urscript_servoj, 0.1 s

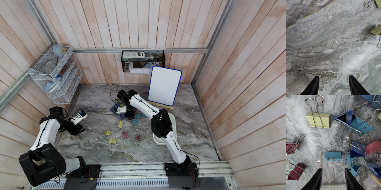R joints 44 135 129 -82 -1 -37, 332 20 95, 0 4 -100, 99 -16 -1, 44. L joints 26 74 53 -59 22 64, 244 356 109, 30 -26 -92, -64 -77 0, 49. Camera -115 -60 895, 63 -1 -78, -2 -100 0
servoj([0.7740, 2.3556, 2.2445, -1.4299, -0.0248, -0.6478]) # right
rq_move(136) # right
servoj([0.4536, 1.2990, 0.9257, -1.0245, 0.3828, 1.1231]) # left
rq_move(122) # left

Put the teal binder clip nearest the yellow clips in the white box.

servoj([0.7723, 2.3441, 2.0950, -1.2939, -0.0250, -0.6135]) # right
rq_move(137) # right
rq_move(120) # left
